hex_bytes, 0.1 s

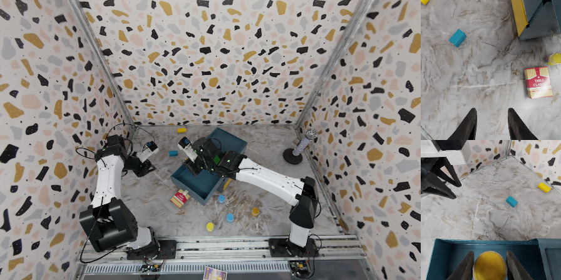R -90 628 409, -64 61 46, 58 0 82, 35. L -267 698 423, 40 83 39, 71 -1 -71, 37. Camera 885, 1 77 64, 100 -1 0

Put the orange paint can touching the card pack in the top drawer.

7717FD8618017E7800FFF7FE85A7F27FC7F97E09AD
